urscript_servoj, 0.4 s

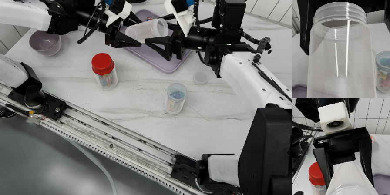R joints 25 78 49 5 -65 -22, 246 -22 258, -3 98 -18, 100 3 -1, 77. L joints -27 75 36 18 49 28, 257 29 212, 20 -95 -24, -97 -15 -20, 54. Camera -134 -173 681, 41 19 -89, 42 -91 0
servoj([0.4341, 1.3680, 0.8597, 0.0813, -1.1277, -0.3797]) # right
rq_move(46) # right
servoj([-0.4734, 1.3132, 0.6364, 0.3144, 0.8481, 0.4877]) # left
rq_move(108) # left

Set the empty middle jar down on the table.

servoj([0.4347, 1.3870, 0.8599, 0.1062, -1.0868, -0.3592]) # right
rq_move(86) # right
servoj([-0.4734, 1.3132, 0.6364, 0.3144, 0.8504, 0.4877]) # left
rq_move(121) # left
